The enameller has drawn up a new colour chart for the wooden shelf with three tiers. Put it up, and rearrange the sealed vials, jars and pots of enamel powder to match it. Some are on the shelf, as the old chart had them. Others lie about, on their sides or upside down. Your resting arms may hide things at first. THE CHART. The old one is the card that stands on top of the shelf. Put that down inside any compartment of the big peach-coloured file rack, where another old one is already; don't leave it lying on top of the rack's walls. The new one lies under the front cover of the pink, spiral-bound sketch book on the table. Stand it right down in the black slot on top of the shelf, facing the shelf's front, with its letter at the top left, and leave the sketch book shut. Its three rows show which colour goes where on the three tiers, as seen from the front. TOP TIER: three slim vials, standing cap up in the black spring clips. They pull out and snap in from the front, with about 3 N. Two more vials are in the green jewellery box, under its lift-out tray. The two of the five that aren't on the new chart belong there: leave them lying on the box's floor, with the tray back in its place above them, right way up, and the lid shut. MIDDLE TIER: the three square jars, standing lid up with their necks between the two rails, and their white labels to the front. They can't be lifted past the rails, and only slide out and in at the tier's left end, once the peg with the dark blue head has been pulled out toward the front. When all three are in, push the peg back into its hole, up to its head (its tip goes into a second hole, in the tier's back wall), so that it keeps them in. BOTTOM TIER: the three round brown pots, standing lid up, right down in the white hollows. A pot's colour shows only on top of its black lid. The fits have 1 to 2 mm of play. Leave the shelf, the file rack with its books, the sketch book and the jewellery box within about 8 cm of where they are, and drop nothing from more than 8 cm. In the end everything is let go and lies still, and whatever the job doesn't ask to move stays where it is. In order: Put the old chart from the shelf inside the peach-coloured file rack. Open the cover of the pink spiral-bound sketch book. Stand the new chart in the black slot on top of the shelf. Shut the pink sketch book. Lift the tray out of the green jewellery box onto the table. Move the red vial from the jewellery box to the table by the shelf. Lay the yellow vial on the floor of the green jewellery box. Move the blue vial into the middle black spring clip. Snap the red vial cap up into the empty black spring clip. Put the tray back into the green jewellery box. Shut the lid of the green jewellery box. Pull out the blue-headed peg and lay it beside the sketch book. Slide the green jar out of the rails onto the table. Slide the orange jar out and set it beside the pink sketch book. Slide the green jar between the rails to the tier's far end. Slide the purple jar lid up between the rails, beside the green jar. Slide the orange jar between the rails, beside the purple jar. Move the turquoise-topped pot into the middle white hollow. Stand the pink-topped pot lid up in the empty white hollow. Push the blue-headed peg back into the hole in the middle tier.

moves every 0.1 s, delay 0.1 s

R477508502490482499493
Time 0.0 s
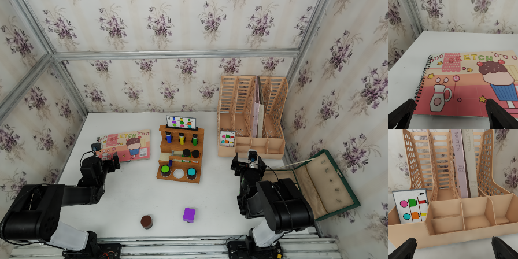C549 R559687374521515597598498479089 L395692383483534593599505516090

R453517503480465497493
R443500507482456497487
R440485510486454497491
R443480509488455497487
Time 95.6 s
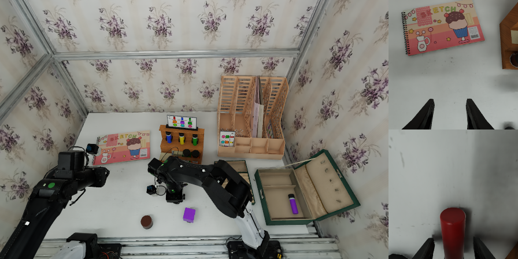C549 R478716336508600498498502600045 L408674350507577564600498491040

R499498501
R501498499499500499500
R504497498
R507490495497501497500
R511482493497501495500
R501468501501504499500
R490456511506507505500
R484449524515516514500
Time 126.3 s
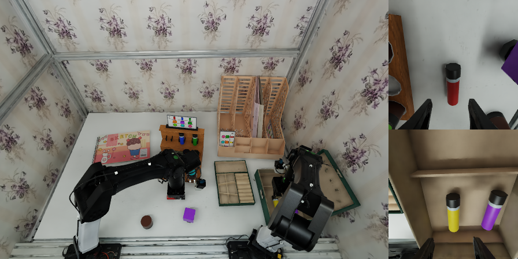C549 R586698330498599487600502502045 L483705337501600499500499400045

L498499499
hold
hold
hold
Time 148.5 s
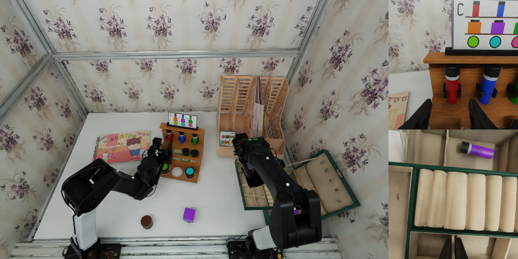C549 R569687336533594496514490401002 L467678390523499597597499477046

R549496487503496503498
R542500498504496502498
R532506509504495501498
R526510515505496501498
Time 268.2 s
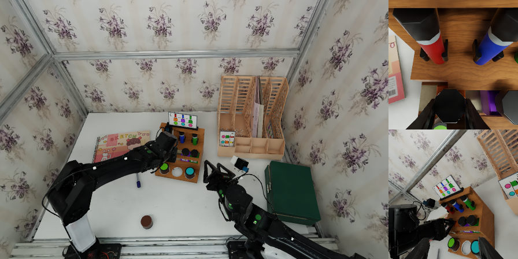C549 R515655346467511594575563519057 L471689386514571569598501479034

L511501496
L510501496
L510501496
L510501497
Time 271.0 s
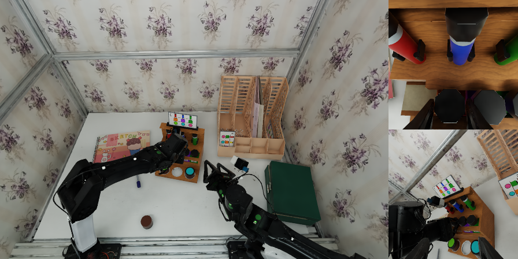C549 R515655346467511594575563519057 L479690384513571569598502480038

L502500499
L502500499
L502500499
L502500499
L498499495498501499500
L495498491496502498500
L488493479493501500500
L482489467491501503500
L474490449484500506508
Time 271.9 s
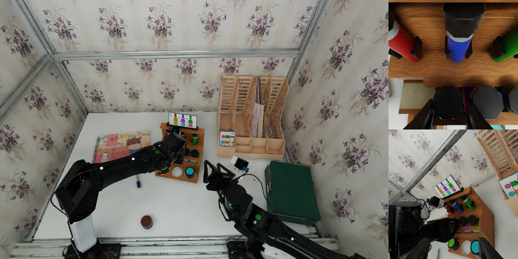C549 R515655346467511594575563519057 L479689381518574565597498476038

L466493435478499508508
L455501427472496512510
L444509424467494516506
L440514423465494519507
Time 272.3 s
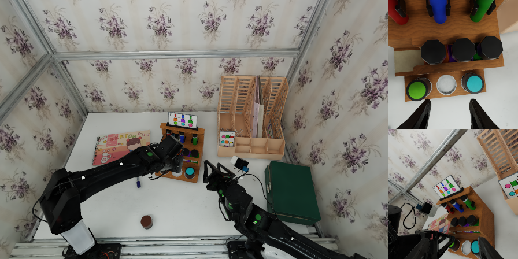C549 R515655346467511594575563519057 L478686364523585548595491470049

L440514423465495519505
L442510424466495519507
L443507425466496518505
R501505500498500498500 L443509426467497519507
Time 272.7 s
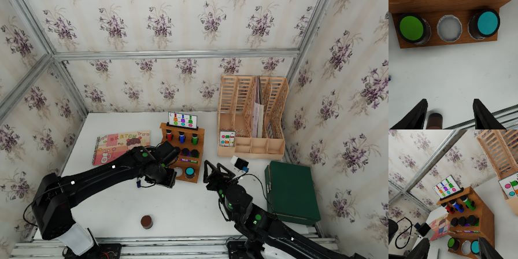C549 R515655346467511594575563519057 L470690343516597515595489472058

R502510500497501496500 L443511427468498519505
R495527501490500486500 L448512437473498518507
R488543503484500477500 L454512447478498516505
R480556504478499469505 L458515461486498516500
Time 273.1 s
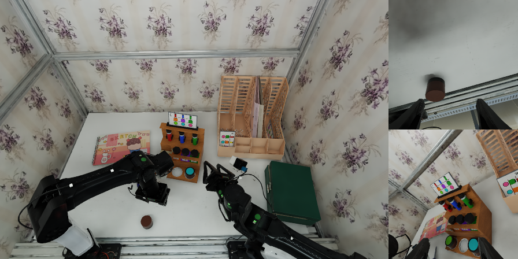C549 R514658346467517593579559517057 L461695324508598485596488474066

R479562504476499465505 L460519471492498516500
R480562502475499465506 L450506486494491517500
R482560501475499465500 L442491500495484517500
R479554503478499468500 L438471520497476515500
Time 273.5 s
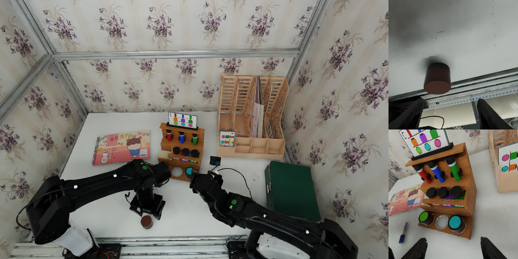C549 R502680349478555581596526508064 L454701316504596472597490479068

R475549505480498470500 L434460528498471514500
R478541510485498478500 L443459529500474512500
R482534515490498485500 L452464525501479511500
R497530515493500491500 L462477508499488512500
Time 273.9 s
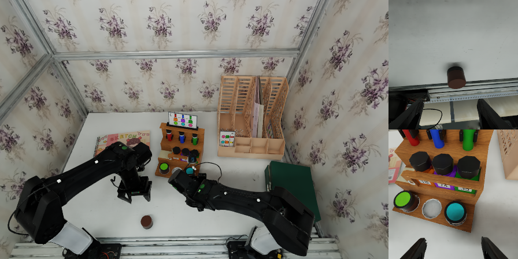C549 R493692353490570571600505508064 L444692329512596475599489505068

R506529516495502493500 L468487496497494513500
R508520512497502496500 L471494489495497514500
R505510507 L472495489496497514500
R502504503 L473495490496497513500
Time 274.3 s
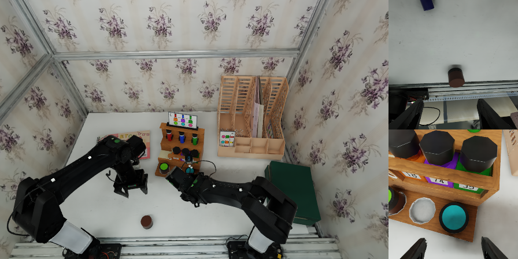C549 R493700357496574567600499507064 L442689332514596477599488511068

R503503501 L473495490496497513500
R504504501 L475495491497498512500
R504504501 L478496493498499511500
R504504500 L483496494499500509500
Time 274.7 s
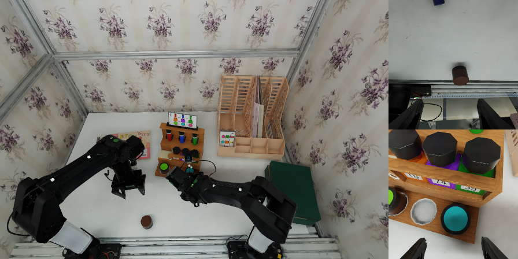C549 R492700357495574567600500507064 L438688330509596475599494513068

R503504500 L488497496499500506500
R503504499 L493498497500500503500
R502504499 L497499499
R502503499
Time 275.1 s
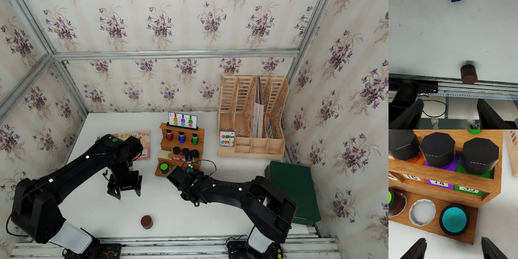C549 R493700357496574567600499507064 L435687329504597474599499513068

R502503499
R502502499
R502502499
R502502499
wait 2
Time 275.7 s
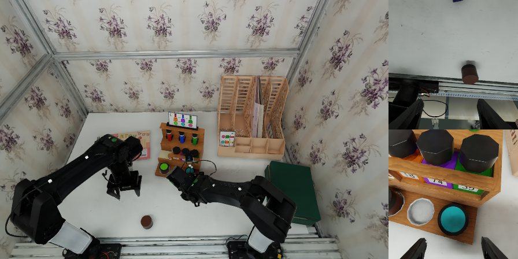C549 R493701357496574567600499507064 L435687329504597475599499513068

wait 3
R496504509501500503500
R492509518503499506500
R493515522502500505500
R494517521502499503500
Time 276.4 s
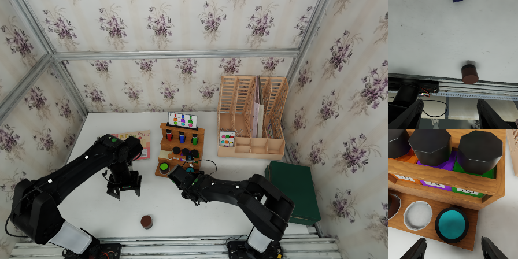C549 R494705361496574567600500506064 L435687329504597475599499513068

R494512517501500502500
R495509513
R495503508
R494498506
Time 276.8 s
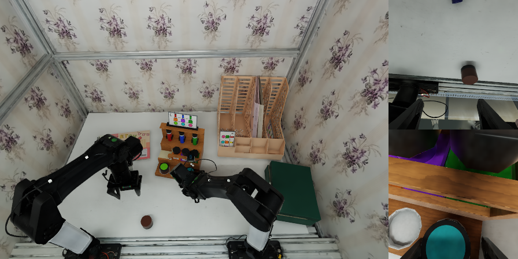C549 R494710364497575566600499505064 L435687330504597475599499513068

R495496504
R496497503
R497498502
R497498502
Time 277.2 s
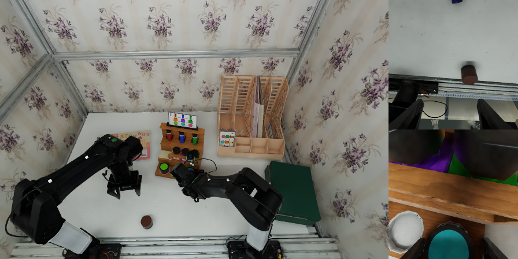C549 R493709365495574567600501506064 L435687330504597475599499513068

R498499501
hold
R499500500500500499460
R500500500500500499460
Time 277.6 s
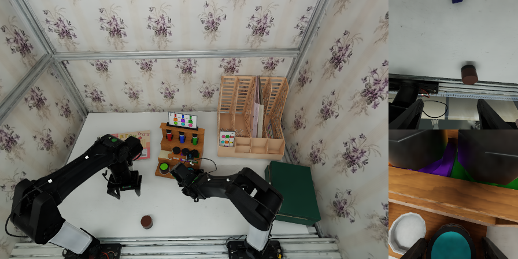C549 R493709365495574567600502506047 L435687330504597475599499513068

R500500500500500499460
R502500499499500498460
R502500499499501499460
R502500500499501499460
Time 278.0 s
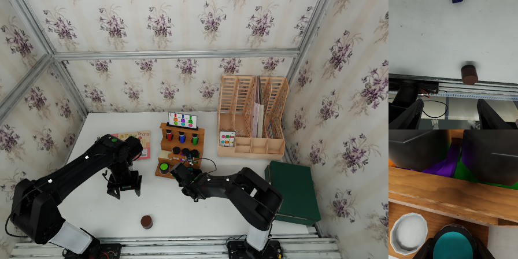C549 R493709365494574567600502506044 L435687330504597475599499513068

hold
hold
hold
hold
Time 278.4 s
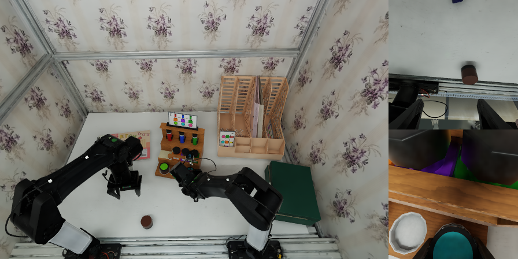C549 R493709365495574567600501506044 L435687330504597475599499513068

R503499499499500498490
R505497497
R505495497499500497490
R505493497
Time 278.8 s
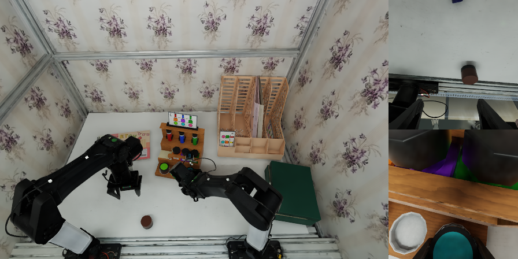C549 R493709365495575566600501506044 L435687330504597475599499513068

R509492493497500495490
R513493489495500493490
R511482480491495490490
R509471472487490488490
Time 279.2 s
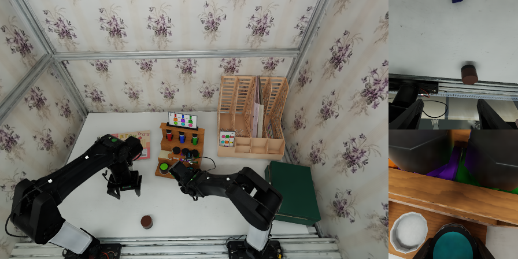C549 R493708365497576565600499507044 L435687330504597475599499513068

R484459477486482489490
R453448487487474495490
R441464506492476500490
R448493518495482501490
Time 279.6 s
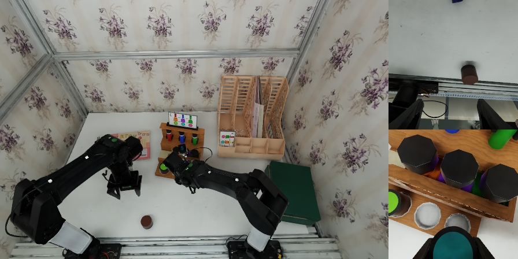C549 R486694363494582556598493521044 L435687330504597475599499513068

R473524514496489499490
R486532509497494499490
R495525506499497501490
R498521505500498502490
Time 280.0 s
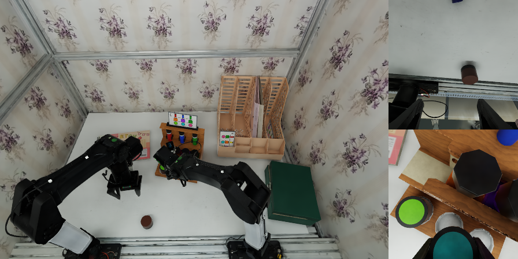C549 R478700366492586550595491531044 L435687330504597475599499513068

R497516503
R496510502500498503490
R493502502502498504490
R492498502502498504490
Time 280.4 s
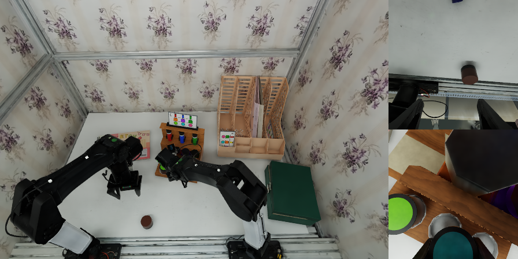C549 R479705367493587549595490531044 L435687330504597475599499513068

R493498502502498504490
R494498502502498504490
R495499501501498503490
R496498501
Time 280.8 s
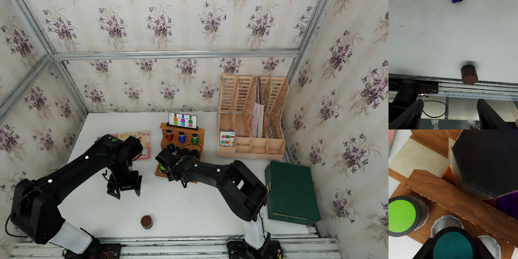C549 R479705367492586550594491532044 L435687330504597475599499513068

R497496501
R498496501
R499497501
R500497500
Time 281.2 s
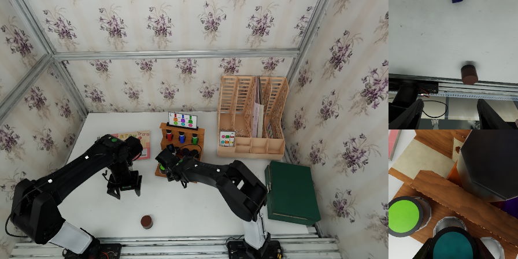C549 R478705367490586550594492533044 L435687330504597475599499513068

R500497500
R500497500
R500497500
R500497500
R500497500
R500497500
R500497500
R500497500
R499501499502500501490
R498505498503500501490
R499510498504500501490
R501513500505501501490
R500509501505500501490
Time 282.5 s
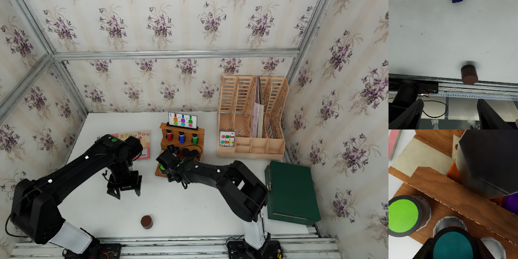C549 R478707367489586551594493533044 L435687330504597475599499513068

R498504501505500501490
R498503501503500500490
R500503500
R499503502503501499490
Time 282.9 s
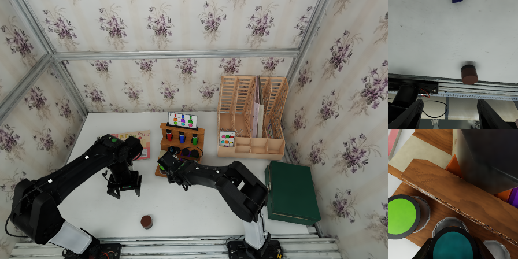C549 R478708367487584552594494533044 L435687330504597475599499513068

R498503504503501500490
R498504505503501500490
R498505505
R497507505503501501490
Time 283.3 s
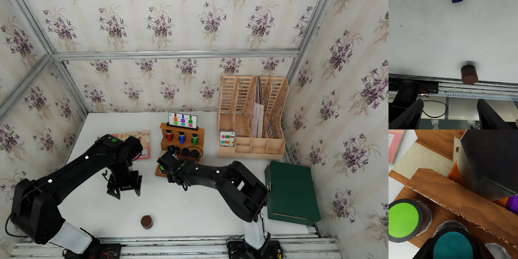C549 R477707368487583554595494532044 L435687330504597475599499513068

R497508504504500501490
R498510502506500503490
R500511499507500504490
R501509499508500505490
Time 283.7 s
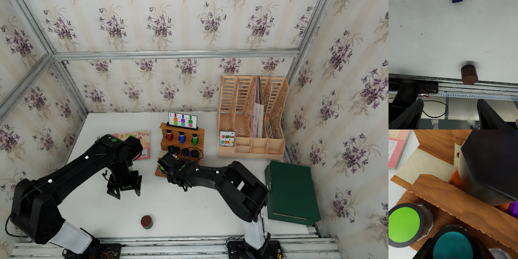C549 R477709368484580558595496532044 L435687330504597475599499513068

R500503501510500507490
R500502501507500505490
R500501501505500502490
hold
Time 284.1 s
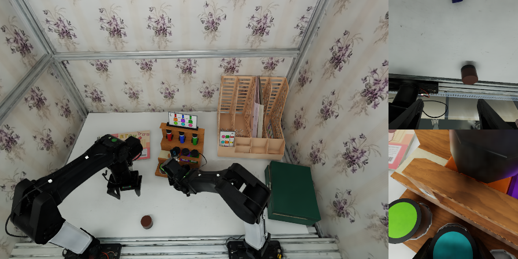C549 R477709368479575563595500532044 L435687330504597475599499513068

hold
hold
hold
hold
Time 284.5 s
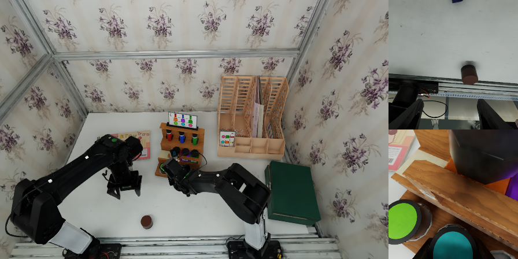C549 R477709368479574564595499532044 L435687330504597475599499513068

hold
hold
hold
hold
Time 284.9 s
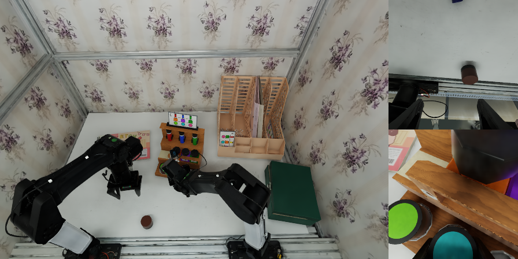C549 R477709368479574565595499532044 L435687330504597475599499513068

R500502500
hold
R500502500500501500514
R500502500500501500514
R500502500499500500514
R500503499
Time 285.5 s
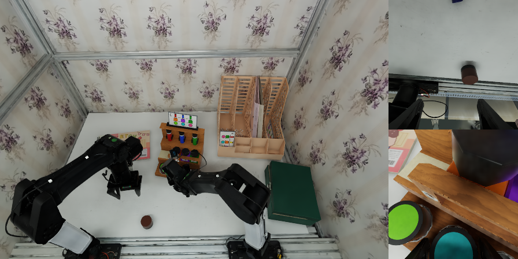C549 R477708369479573565595499531057 L435687330504597475599499513068

R500504499
R501504499
R501503499
R502504498
R503505498498501499500
R507503491497501497500 L503501503501496500500
R511500485496502496500 L506502507502492499500
R517493476495501494500 L520509498503488498500
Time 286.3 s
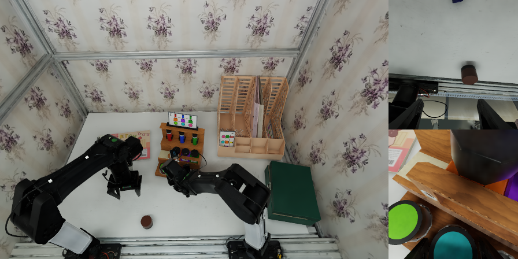C549 R477709368481574564595498531058 L435687330504597475599499515068

R520485469495501494500 L534517489504485496500
R524467473497502494500 L541522476503487496500
R526455480498503495500 L543521472504489495500
R527444491498505496500 L533518480505491495500
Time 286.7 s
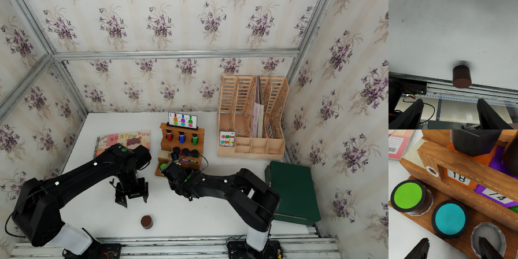C549 R482702360483577561595495532058 L444695321505596474597501523068

R525435500499506497500 L524519488505494495500
R524430509501508499500 L511519492503496497500
R528432513502509500500 L503519491501498499500
R527443513503509501500 L502511494
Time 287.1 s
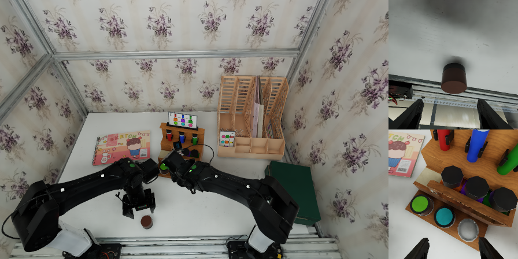C549 R485684362484576563596497528058 L447702316506596474596501526068

R522451513504508503500 L504503499
R515469507503505502500 L506498503503499497500
R511481503502503501500 L505497503503499497500
R508489500 L504497502502499498500
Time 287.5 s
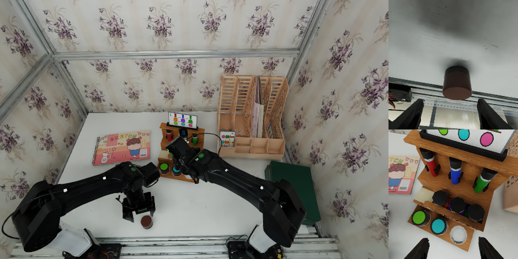C549 R489672366486574566598499522058 L446705315505596474596502527068

R507489500 L504497501
R506488500 L503497501
R506488500 L503497501
R505489501 L502497501
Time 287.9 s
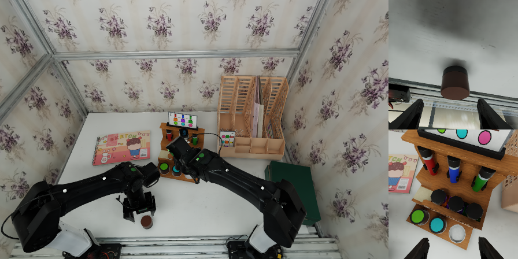C549 R490672365487575565598498522058 L447704315506597475596501527068

R503491502 L501498501
R501494502
hold
hold
